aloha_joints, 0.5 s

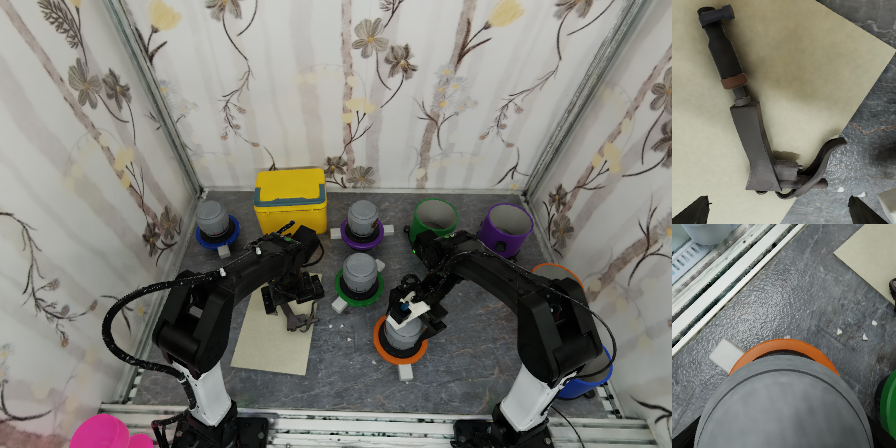R joints 24 101 73 -72 -35 -109, 215 -103 120, -37 46 -81, 77 64 2, 88. L joints -26 103 72 -59 2 -47, 289 162 73, -1 -1 -100, 34 -94 1, 99. Camera -133 39 920, 63 2 -77, 2 -100 -1
[-0.452, 1.801, 1.265, -1.033, 0.030, -0.820, 1.00, 0.415, 1.762, 1.276, -1.262, -0.605, -1.909, 0.89]

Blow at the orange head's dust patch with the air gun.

[-0.449, 1.824, 1.206, -0.915, 0.024, -0.819, 1.00, 0.417, 1.776, 1.278, -1.267, -0.592, -1.912, 0.70]
